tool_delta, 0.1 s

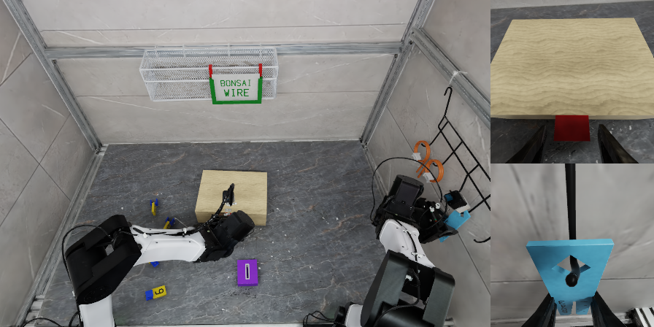R 526 674 362, 96 28 -2, -2 -3 -100, 38. L -57 804 458, 4 62 79, 100 1 -6, 55. Camera 885, -1 76 65, 100 1 0

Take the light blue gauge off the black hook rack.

R507502489500501502462 L498501503500499501501
